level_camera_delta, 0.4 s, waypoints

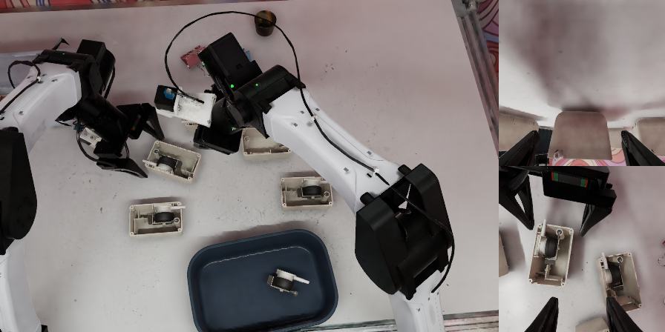R -61 769 379, -46 87 17, 18 -10 98, 46. L -168 843 364, 53 82 -19, 30 2 95, 77. Camera 878, 2 93 38, 100 -2 0

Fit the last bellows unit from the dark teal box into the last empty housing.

R605525508486476452532 L502428499502501498501
